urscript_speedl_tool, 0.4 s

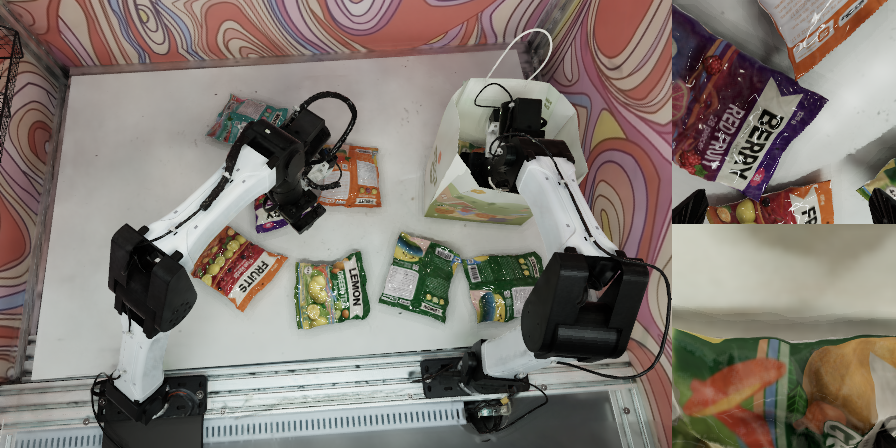R 294 797 362, 3 95 31, 100 0 -9, 81. L -90 796 296, 0 100 -1, 70 0 -72, 93. Camera 890, 0 95 31, 100 0 0

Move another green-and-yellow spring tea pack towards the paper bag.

speedl(in_tool([0.000, 0.000, 0.000, 0.00, 0.00, 0.00]), a=5) # right
rq_move(41) # right
speedl(in_tool([0.012, -0.085, 0.006, 0.00, 0.00, 0.54]), a=5) # left
rq_move(0) # left
